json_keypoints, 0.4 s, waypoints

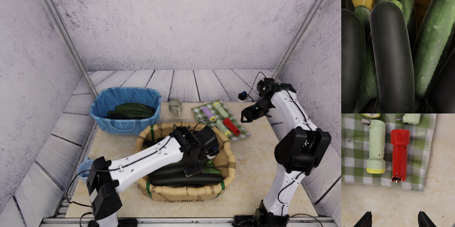R 438 -345 175, 23 11 -97, 42 -91 -1, 48. L 195 -25 172, 13 -14 -98, -95 -29 -8, 47. Camera -70 61 803, 66 -1 -75, -3 -100 -1
{"right": {"points": [410.3, -358.6, 291.4, 423.1, -314.3, 175.5, 452.1, -376.0, 175.1]}, "left": {"points": [179.6, -7.7, 290.3, 162.9, -34.8, 169.9, 226.4, -15.3, 175.1]}}

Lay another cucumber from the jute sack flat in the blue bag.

{"right": {"points": [410.3, -358.5, 291.5, 423.2, -314.4, 175.6, 452.1, -375.8, 175.3]}, "left": {"points": [185.0, -13.2, 272.3, 170.8, -33.5, 151.6, 223.6, -17.5, 155.4]}}
